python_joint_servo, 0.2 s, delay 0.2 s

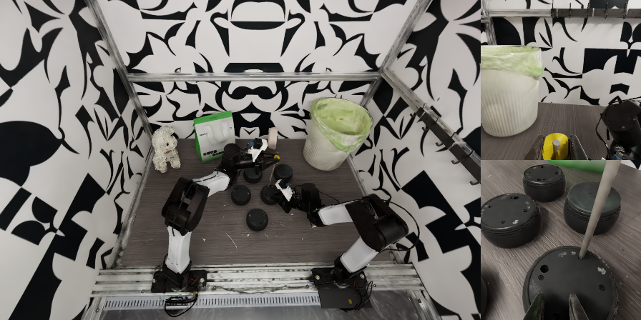R joints 21 97 28 37 -26 -15, 331 -93 56, 55 69 -48, 78 -62 -1, 22. L joints -28 114 74 51 56 -8, 386 -68 267, 8 -99 7, -100 -8 1, 22. Camera -129 98 898, 63 -3 -78, -2 -100 2
right.servo_j([0.372, 1.687, 0.485, 0.652, -0.446, -0.258])
right.gripper.move(0.022)
left.servo_j([-0.492, 1.993, 1.286, 0.888, 0.972, -0.141])
left.gripper.move(0.022)

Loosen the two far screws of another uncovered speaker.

right.servo_j([0.363, 1.681, 0.473, 0.591, -0.438, -0.269])
left.servo_j([-0.496, 1.991, 1.282, 0.880, 0.976, -0.133])
left.gripper.move(0.000)
